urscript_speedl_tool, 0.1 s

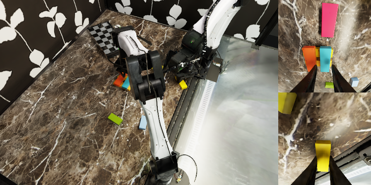R 211 721 558, 0 100 0, 95 0 31, 28. L -53 682 552, 0 100 -1, 91 -1 -41, 37. Camera 740, 0 83 56, 100 0 0

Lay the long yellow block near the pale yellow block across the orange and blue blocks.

speedl(in_tool([0.002, 0.000, -0.112, -0.03, 0.01, 0.00]), a=5) # right
rq_move(212) # right
speedl(in_tool([-0.144, 0.005, -0.016, 0.03, 0.13, -1.01]), a=5) # left
rq_move(138) # left
